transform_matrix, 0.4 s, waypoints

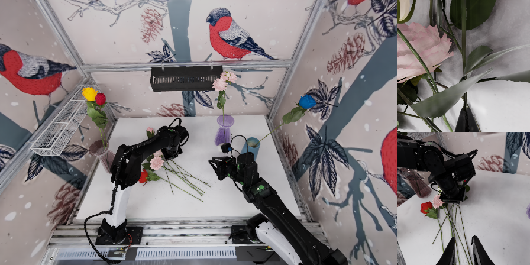R 251 -124 229, 65 68 -33, 63 -73 -26, 23. L 388 103 44, 15 20 -97, 46 -88 -11, 3. Camera -120 -74 871, 64 1 -77, -1 -100 -2
right matrix: 0.422 0.632 0.650 0.251 0.037 -0.728 0.685 -0.124 0.906 -0.265 -0.330 0.229; gripper: 0.023
left matrix: 0.874 0.464 0.145 0.388 0.434 -0.879 0.197 0.103 0.219 -0.109 -0.970 0.044; gripper: 0.003

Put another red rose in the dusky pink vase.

right matrix: 0.422 0.632 0.650 0.251 0.037 -0.728 0.684 -0.124 0.906 -0.265 -0.331 0.229; gripper: 0.024
left matrix: 0.819 0.478 0.317 0.429 0.380 -0.866 0.325 0.139 0.430 -0.146 -0.891 0.107; gripper: 0.000
